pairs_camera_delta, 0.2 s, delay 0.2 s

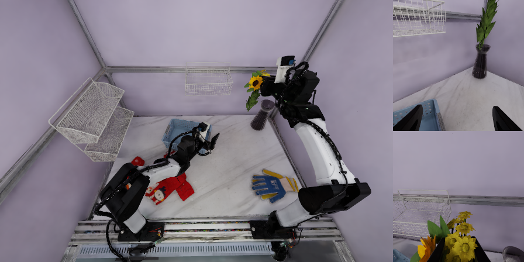R 297 -231 609, -21 -72 67, 98 -11 19, 28. L 72 0 715, 64 -59 49, 77 50 -39, 81. Camera 795, 1 -63 -77

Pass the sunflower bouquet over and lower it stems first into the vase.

R: position x=+121 y=-52 z=-4 rotation rx=+8.4 ry=+7.9 rz=+10.5 grip=-11 | L: position x=-4 y=+7 z=+7 rotation rx=-1.3 ry=-0.5 rz=-0.1 grip=+1
